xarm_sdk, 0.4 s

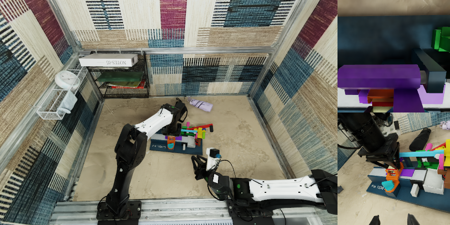R 181 -57 168, 87 43 -26, 30 -86 -42, 29. L 361 50 82, 12 -1 -99, -14 -99 0, 35. Camera -109 69 863, 63 0 -78, -2 -100 -1
right.set_servo_cartesian([181.3, -57.2, 167.6, -121.9, -60.6, -35.2])
right.set_gripper_position(279)
left.set_servo_cartesian([360.6, 50.4, 82.4, -179.7, -6.9, -7.9])
left.set_gripper_position(338)

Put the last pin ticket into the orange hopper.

right.set_servo_cartesian([181.3, -57.2, 167.6, -121.6, -60.6, -35.4])
right.set_gripper_position(277)
left.set_servo_cartesian([361.5, 49.7, 91.4, -179.8, -6.6, -7.9])
left.set_gripper_position(306)
